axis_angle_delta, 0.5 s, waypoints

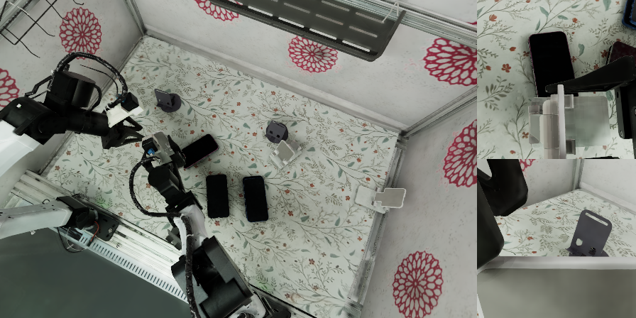R 303 165 153, 64 74 -22, 76 -65 6, 65. L 292 202 224, 38 -51 -77, -67 -72 15, 31. Camera 161 -170 853, 27 13 -95, 43 -90 0

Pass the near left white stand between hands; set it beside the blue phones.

right position: 0.7 -4.2 -0.5; rotation: 0.20 0.42 -0.89 0.9; gripper: 5.0
left position: -3.1 5.4 3.6; rotation: 1.00 0.08 0.05 7.3; gripper: 3.2
